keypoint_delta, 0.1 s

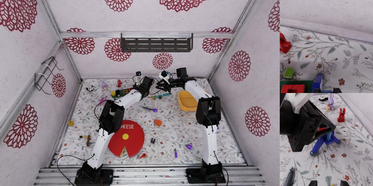R 133 725 668, -88 41 22, 23 -1 97, 26. L -11 758 703, -23 52 82, 96 1 26, 14. Camera 885, 0 77 64, 100 0 0

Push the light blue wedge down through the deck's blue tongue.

R500499500499500496501500505 L498504500488500496514500503
